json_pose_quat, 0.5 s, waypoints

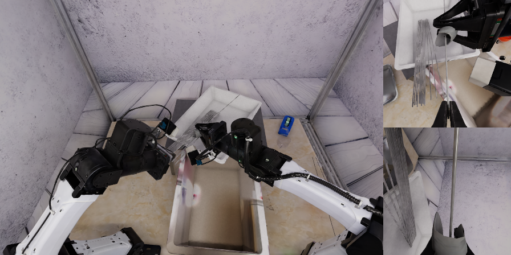R 307 77 376, 63 76 -17, 10 14 99, 21. L 194 155 378, 60 -47 -65, -62 -79 0, 2. Camera -150 43 883, 67 9 -74, 9 -100 -4
{"right": {"position": [0.307, 0.077, 0.376], "rotation": [0.225, 0.255, 0.721, 0.603], "gripper": 0.021}, "left": {"position": [0.194, 0.155, 0.378], "rotation": [0.137, 0.858, -0.297, 0.396], "gripper": 0.002}}

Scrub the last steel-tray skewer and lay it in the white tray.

{"right": {"position": [0.300, 0.085, 0.377], "rotation": [0.224, 0.266, 0.715, 0.607], "gripper": 0.018}, "left": {"position": [0.207, 0.174, 0.375], "rotation": [0.117, 0.875, -0.251, 0.397], "gripper": 0.000}}
